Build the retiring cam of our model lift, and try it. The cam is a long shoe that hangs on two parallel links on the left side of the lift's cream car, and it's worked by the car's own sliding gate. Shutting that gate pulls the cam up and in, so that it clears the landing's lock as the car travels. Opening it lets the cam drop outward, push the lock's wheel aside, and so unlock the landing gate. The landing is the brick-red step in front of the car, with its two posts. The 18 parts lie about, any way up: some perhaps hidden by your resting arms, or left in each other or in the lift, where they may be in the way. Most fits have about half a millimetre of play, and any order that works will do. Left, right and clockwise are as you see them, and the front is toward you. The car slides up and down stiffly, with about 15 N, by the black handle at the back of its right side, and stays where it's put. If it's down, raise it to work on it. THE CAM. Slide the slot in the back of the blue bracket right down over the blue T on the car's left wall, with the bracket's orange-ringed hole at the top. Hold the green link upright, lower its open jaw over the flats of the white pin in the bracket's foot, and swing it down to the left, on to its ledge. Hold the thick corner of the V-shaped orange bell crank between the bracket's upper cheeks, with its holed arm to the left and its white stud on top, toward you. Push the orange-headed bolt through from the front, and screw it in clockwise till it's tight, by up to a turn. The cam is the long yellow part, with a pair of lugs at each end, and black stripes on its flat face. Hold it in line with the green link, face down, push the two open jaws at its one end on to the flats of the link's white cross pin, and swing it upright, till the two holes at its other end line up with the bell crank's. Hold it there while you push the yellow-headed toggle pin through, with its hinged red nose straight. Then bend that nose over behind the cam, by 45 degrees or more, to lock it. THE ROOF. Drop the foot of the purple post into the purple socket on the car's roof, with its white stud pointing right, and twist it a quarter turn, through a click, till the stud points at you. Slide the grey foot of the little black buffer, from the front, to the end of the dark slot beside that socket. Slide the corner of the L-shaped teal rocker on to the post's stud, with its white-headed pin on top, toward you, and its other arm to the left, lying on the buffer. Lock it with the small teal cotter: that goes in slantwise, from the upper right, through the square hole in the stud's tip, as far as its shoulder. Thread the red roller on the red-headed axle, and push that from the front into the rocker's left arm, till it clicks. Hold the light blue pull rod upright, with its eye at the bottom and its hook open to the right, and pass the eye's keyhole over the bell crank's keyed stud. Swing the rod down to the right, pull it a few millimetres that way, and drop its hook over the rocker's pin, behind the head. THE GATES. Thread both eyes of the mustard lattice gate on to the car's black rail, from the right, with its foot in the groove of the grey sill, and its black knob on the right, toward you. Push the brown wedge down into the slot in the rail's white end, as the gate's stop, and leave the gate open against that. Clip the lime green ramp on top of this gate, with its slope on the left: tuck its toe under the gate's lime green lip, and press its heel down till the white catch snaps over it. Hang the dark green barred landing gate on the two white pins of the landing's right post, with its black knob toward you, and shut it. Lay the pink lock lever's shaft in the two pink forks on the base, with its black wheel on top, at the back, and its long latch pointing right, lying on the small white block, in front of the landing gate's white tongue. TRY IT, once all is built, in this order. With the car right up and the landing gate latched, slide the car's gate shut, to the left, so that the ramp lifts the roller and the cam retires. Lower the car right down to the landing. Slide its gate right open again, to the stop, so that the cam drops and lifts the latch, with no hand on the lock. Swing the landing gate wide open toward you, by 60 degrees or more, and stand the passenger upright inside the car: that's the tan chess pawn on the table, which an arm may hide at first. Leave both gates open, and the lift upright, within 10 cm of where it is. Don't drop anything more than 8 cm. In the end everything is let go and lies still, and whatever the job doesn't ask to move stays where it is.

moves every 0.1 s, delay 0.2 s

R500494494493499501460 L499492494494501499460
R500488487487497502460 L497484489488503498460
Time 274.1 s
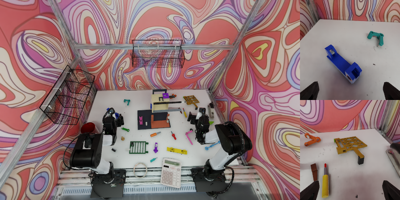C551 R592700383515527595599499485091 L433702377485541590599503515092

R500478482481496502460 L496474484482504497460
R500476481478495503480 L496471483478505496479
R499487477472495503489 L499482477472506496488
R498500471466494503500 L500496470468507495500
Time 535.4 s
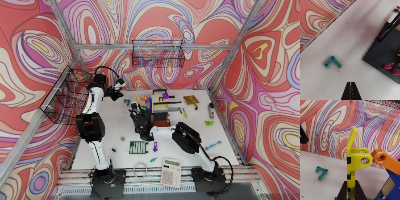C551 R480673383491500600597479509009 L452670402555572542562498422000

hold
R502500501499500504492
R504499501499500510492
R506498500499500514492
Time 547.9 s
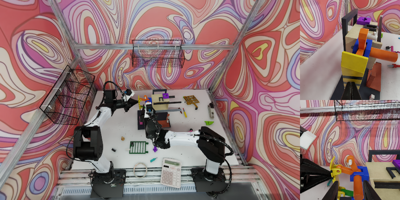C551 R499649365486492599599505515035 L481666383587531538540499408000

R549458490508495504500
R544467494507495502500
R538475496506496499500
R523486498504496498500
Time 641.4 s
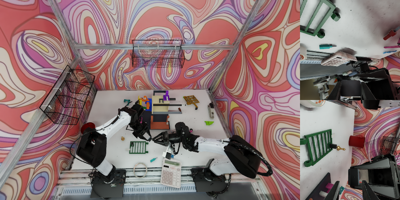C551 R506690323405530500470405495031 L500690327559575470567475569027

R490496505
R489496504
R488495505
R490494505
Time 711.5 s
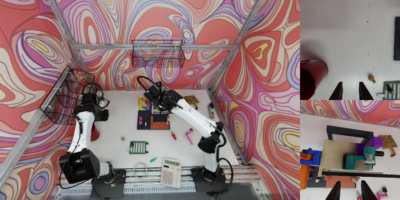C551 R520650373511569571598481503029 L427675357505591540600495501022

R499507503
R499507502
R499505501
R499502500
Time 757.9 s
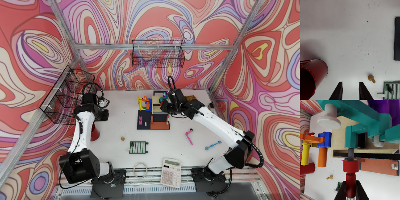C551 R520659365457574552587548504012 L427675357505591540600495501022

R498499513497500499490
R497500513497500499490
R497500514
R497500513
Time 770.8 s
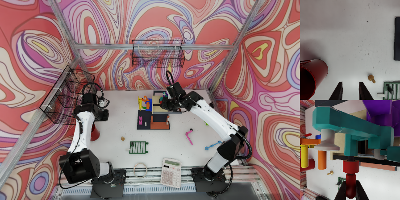C551 R520658368457580542588547501012 L427675357505591540600495501022

R496501518505502501490
R496501518505502501490
R496501518505502501490
R496501518505502501490
R496501518505502501490
R496501518505502501490
R496501518505502501490
R496501518505502501490
R496501518505502501490
R497500513505502500490
R497500507504501500490
R498500502504501500490
R499499497504501500490
R500499500504501500490
R503499505503502500490
R504498505503502499490
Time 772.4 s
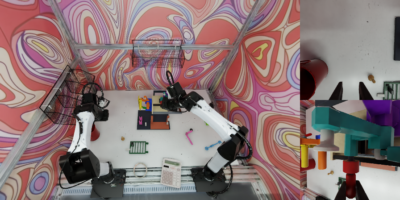C551 R520659368457579543588547501012 L427675357505591540600495501022

R503498504503502499490
R499499503
R496499503503501500490
R495499503503501500490
R496500504503502500490
R499499505503502500490
R501499505503502500490
R501499508503502500490
R500499511503502500490
R499499512503501499490
R499499515503501499490
R499498518503501500490
R499499521503502500490
R498499521504502500490
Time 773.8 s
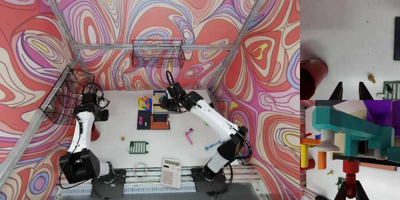C551 R520659368457580542588547501012 L427675357505591540600495501022

R498499521505502500490
R498500521506502501490
R498500521506502501490
R498500521506502501490
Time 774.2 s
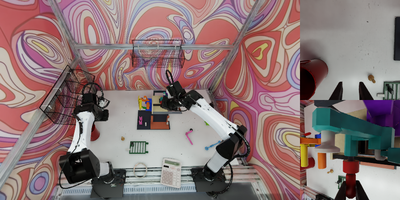C551 R520658368457581540589546501012 L427675357505591540600495501022

R498500521506502501490
R498500521506503501490
R498500521506503501490
R498500521506503501490
R498500521506503501490
R498500521506503501490
R498500521506503501490
R498500521506503501490
R498500521506503501490
R500500500500500500490
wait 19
R500500501500500500514
R500500501500500500512
R500500501500500500510
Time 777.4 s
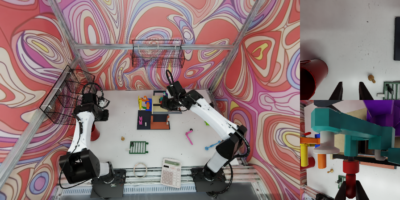C551 R520658368457581540589546501013 L427675357505591540600495501022

R500497497
R499495494
R500495495
R501495495
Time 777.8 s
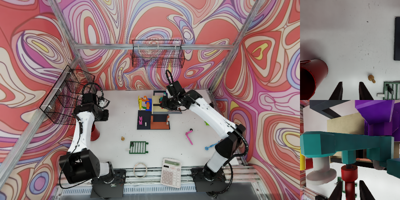C551 R521660369458581540589546500024 L427675357505591540600495501022

R502495496
R501495496
R501495497
R501495497
R501495498
R501496498
R500496499
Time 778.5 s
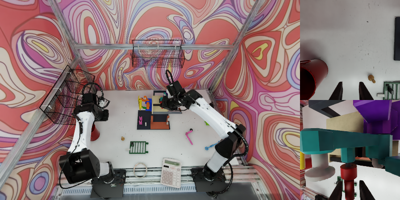C551 R521660369458582539589546500024 L427675357505591540600495501022

R500497499
hold
hold
hold
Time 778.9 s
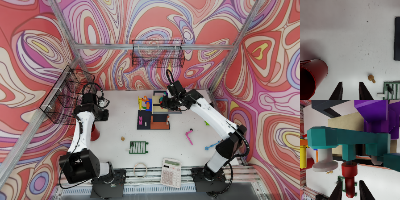C551 R521658368458581540589546501024 L427675357505591540600495501022

hold
R504493496
R508485492
R512477489
R514472487
R511482490
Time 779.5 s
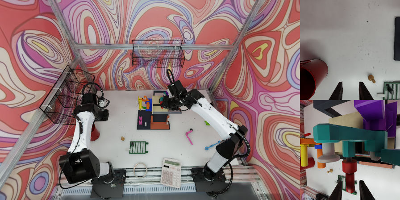C551 R522655367457581540589546501024 L427675357505591540600495501022

R507495493
R504506496497500498500
R502509499497500498500
R501508500
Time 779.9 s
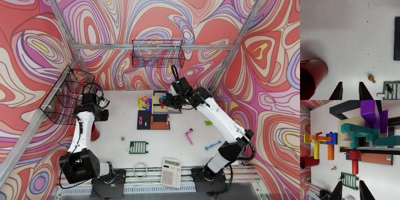C551 R524648364456579542588548502024 L427675357505591540600495501022

R501507500
R500507500
R500507501
R500506501
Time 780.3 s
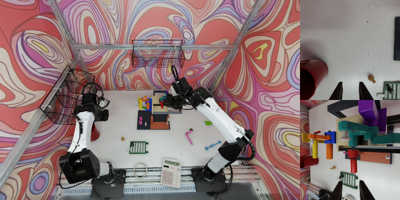C551 R525649364457580541588547501024 L427675357505591540600495501022

R500506501
R500506501
R500505501
R500504501
R499502502
R499502501
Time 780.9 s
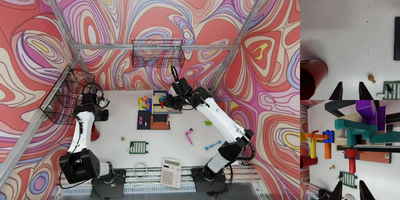C551 R525650364457581541588547501024 L427675357505591540600495501022

R499502501
R499501501
hold
hold
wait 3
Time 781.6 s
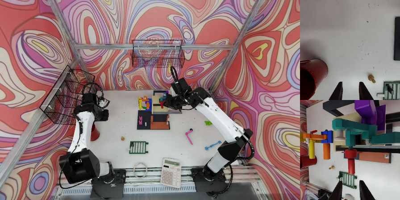C551 R525650364458581540589546500024 L427675357505591540600495501022

R501497493507498499476
R501496487513496498476
R503488481520495497492
R502471478527493498500
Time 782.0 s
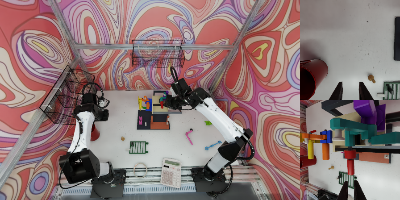C551 R525653364459582540589545501004 L427675357505591540600495501022

R501456482531493499500
R502452486532493498500
R501454491531495496500
R501459493530496494500
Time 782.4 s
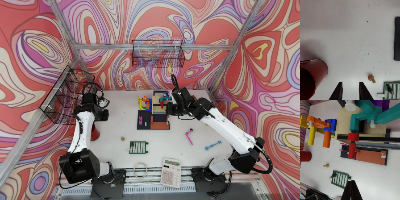C551 R525649355458575551590540516000 L427675357505591540600495501022

R502465497529499492500
R504470500529502491500
R506479505528507491500
R506486508528510491500
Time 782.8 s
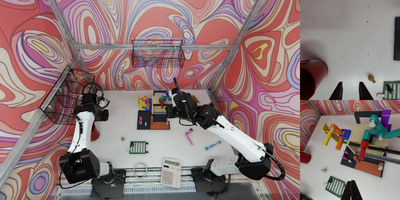C551 R523640351459562567591525533000 L427675357505591540600495501022

R507496511527514492500
R507501513526516493500
R508506514526519496500
R507507514526520499500
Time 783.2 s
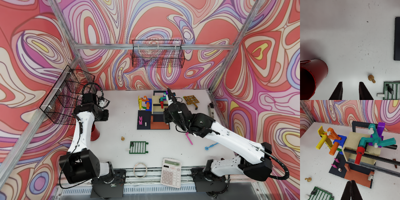C551 R523646352472551581595505530000 L427675357505591540600495501022

R507498511521516502500
R503496510520515504500
R501495510518513506500
R499502507516512505500
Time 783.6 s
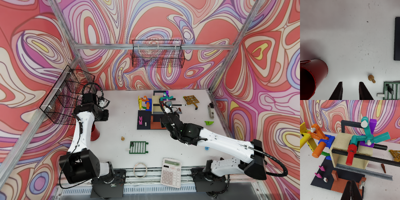C551 R524653355485538591598495519000 L427675357505591540600495501022

R499503506513510504500
R498497505512509505500
R498494504511508506500
R497494503510507506500
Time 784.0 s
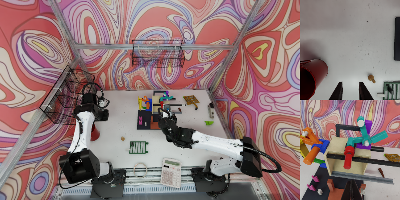C551 R523658357493526596599494508000 L427675357505591540600495501022

R497497502509506505500
R497498501508505504500
R497499501507505504500
R498498500506504503500
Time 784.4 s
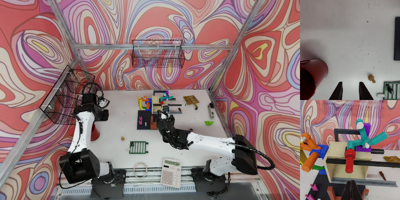C551 R521659359497518598600497503000 L427675357505591540600495501022

R500496499505503503500
R501495498504503502500
R501495497503502502500
R501496497
